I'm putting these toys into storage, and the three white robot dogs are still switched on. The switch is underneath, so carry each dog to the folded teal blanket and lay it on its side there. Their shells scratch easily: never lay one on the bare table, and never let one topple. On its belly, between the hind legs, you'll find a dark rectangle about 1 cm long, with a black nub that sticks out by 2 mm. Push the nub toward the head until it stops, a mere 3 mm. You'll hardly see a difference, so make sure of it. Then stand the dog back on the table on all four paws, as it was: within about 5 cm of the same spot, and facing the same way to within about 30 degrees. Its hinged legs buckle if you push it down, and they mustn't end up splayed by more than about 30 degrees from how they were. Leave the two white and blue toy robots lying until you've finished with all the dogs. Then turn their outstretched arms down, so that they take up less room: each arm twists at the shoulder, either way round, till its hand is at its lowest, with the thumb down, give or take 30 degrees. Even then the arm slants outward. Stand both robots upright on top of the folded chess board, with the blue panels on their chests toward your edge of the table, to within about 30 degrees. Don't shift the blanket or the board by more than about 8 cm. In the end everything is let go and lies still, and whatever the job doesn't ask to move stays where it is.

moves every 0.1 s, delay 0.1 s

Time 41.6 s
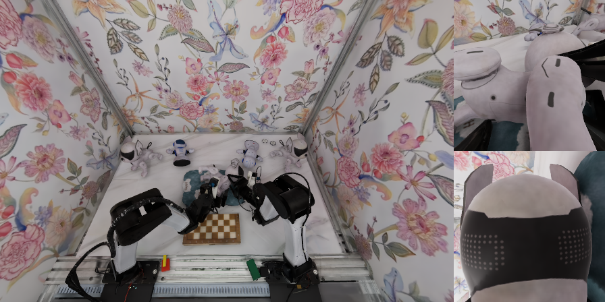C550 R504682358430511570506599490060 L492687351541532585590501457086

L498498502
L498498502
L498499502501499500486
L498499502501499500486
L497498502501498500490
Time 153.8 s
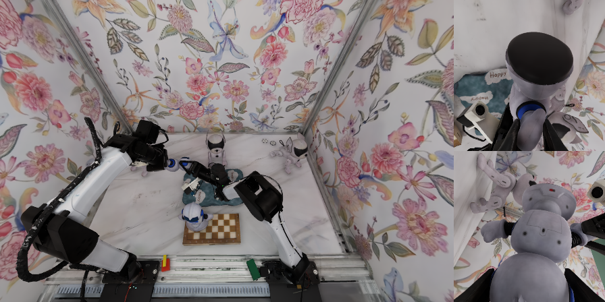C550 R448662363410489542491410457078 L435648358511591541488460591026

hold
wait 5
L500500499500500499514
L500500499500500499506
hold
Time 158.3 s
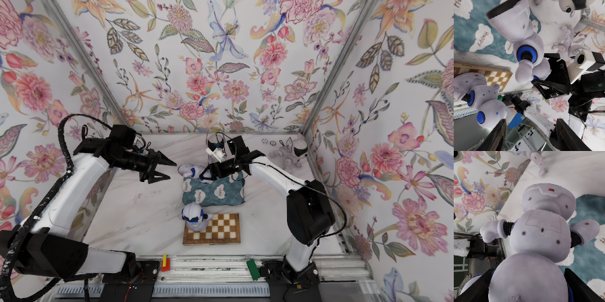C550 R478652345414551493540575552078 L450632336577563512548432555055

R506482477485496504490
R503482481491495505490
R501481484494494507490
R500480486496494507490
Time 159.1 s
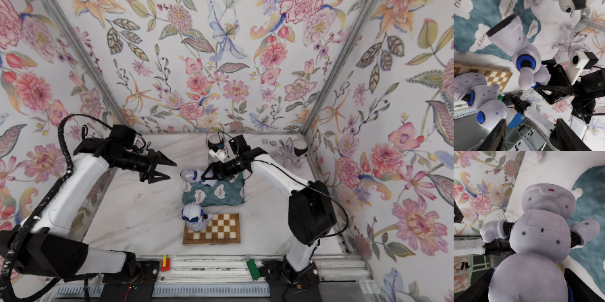C550 R480650342414550487541581543078 L450632336577563512548432555055

R498492492499496505490
R499497495499497503490
R499500498
hold
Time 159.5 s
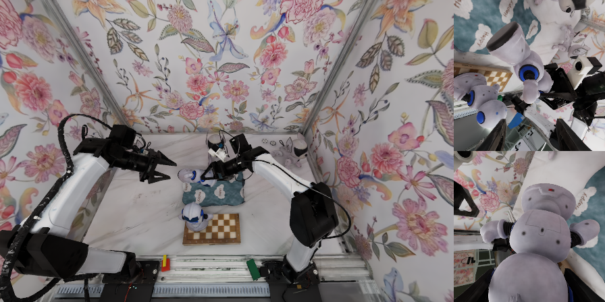C550 R479647340413546484535583543078 L450632336577563512548432555055

R500502501
R500503501
R500503502
R500503502
R500503501
R500503501
R499503501
R499503501
R499502501
R500502501
R500502501
R499502501
R500502501
R500502501 L502504500495495500500
R500502501 L504506500490490500500
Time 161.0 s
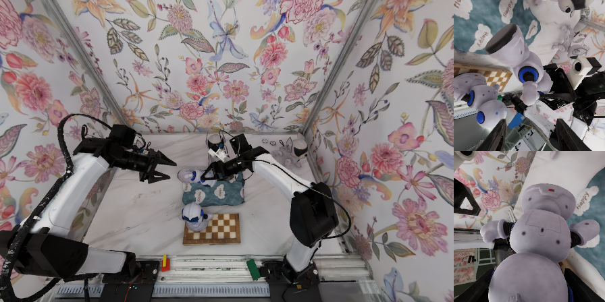C550 R479647339413546483535583543078 L450632336577563512547432556055

R500502501 L510512499488488500500
R500502501 L516518497488487500500
R500502501 L523521497492492501500
R500502501 L525522501498495501500
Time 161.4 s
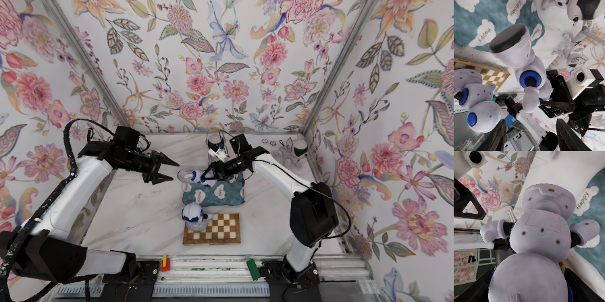C550 R479647339413546483535583543078 L453635336576564513541438567055

R500502501 L524520506502498500500
R500502501 L522520506503500500500
L516513506504501500493
L512509505505501500493
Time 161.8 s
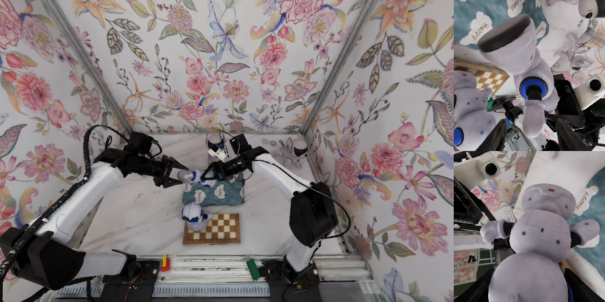C550 R479648339413546483535583543078 L461641336575565513541438567054

L507507503
L504508500
L503506499
L502507497
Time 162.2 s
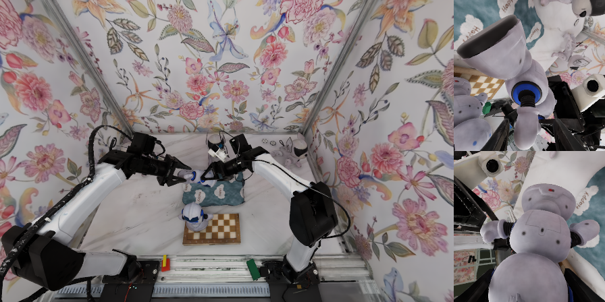C550 R479648340413546483535583543078 L463642338576564516541435564049

L502507496
L502507496
L501504496
L500501498
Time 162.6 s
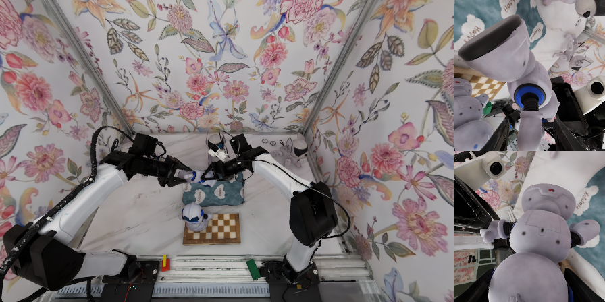C550 R479648340413546483535583543078 L463643338575564515542436565049

hold
hold
hold
hold
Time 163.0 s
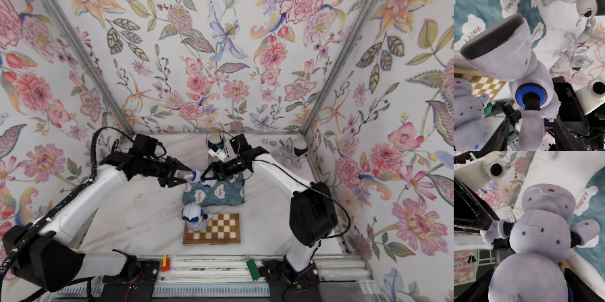C550 R479648340413546483535583543078 L463643337575564515542436565049

hold
hold
L500500500500501499484
L501500499500501499484
L500500499502503499473
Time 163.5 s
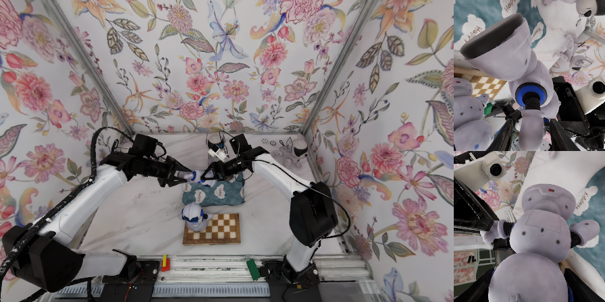C550 R479648340413546483535583543078 L463643337575564515542436565034

L500500499503505499481
L499501498514514502489
L499502496523522504491
L498504495538535507491
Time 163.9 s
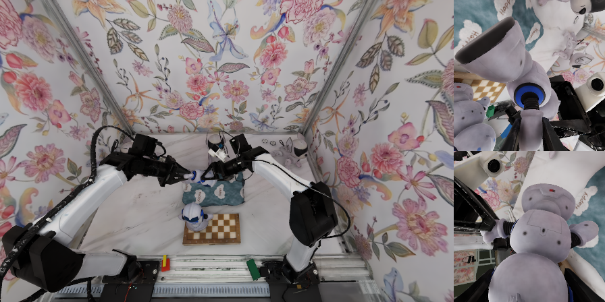C550 R479648340413546483535583543078 L463643338575564516546432557024

L497505495550545510491
L496506496556549512490
L496507496557550512490
L496507498557550513490
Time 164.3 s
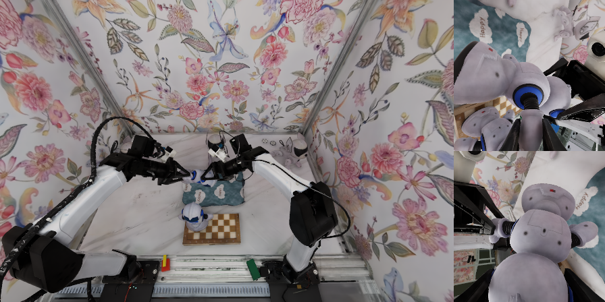C550 R479648340412545483534583544078 L462644338576564515565424493024

L496508499557549513490
L496508500557549513490
R500502500 L496509501556549514490
R500503501499502498490 L496509503557548514490
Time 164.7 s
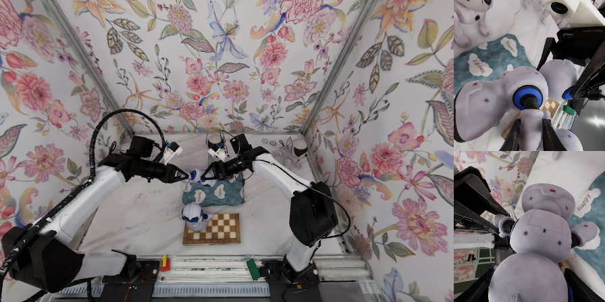C550 R479647340412544483532583545078 L460645338576564516554453430024

R501503501498502497490 L497510504556548514490
R502504501498503497490 L498510506556548515490
R502505501498503497490 L499509507555548514490
R501504500499502498490 L500505507552546513490
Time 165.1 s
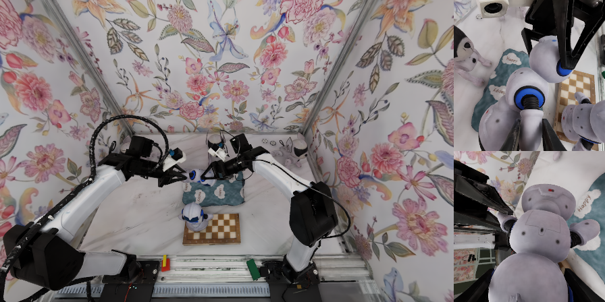C550 R479647340412545483534583544078 L459647340574565518518506402024

R501502500 L500501507549543512490
L500499505533530508490
L500499503518518505490
L500499501507510502490
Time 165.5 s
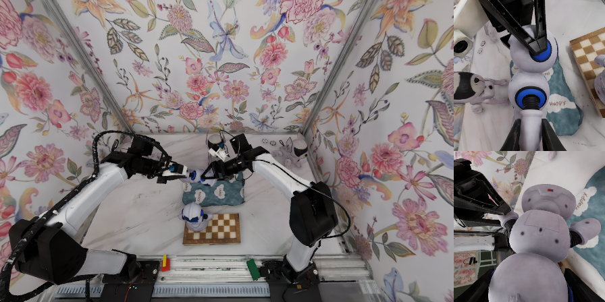C550 R479648340412545484536584542078 L459647342573565519487542410024

L500499501502505501490
R501500498 L500500500499503500490
R500500498
R500500498
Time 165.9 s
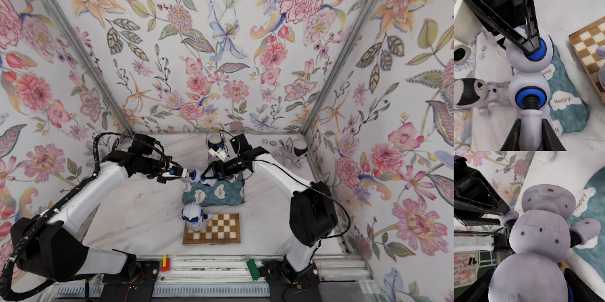C550 R479648340412546484536583542078 L459647343573566519480546414023

R500499498 L501499498
R501498498 L501498498
R500498498 L502498498
R500498499 L502498498
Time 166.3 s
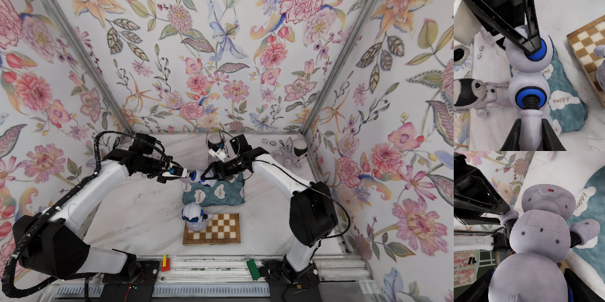C550 R479648340412546484536583542078 L459647343573566517480545413023

R500498499 L502498499
R501498499 L502498499
R500498499 L502498499
R500498499 L502498499
R500498499 L501498499
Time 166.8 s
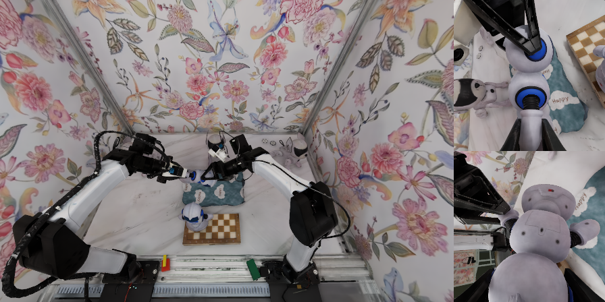C550 R479648340413546484536583543078 L459647342573566517479545413023

R500498499 L501498499
R500498499 L501498500
R500498499 L501498500
L501498500
hold
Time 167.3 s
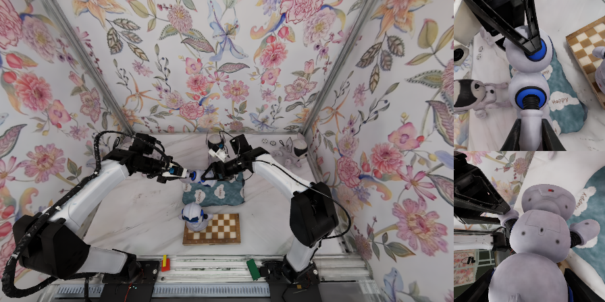C550 R479648340413546484536583543078 L459647342573566517479545413023

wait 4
L501499500501500500514
L501499500501500500508
L500499501501501500528
L497502503503500503521
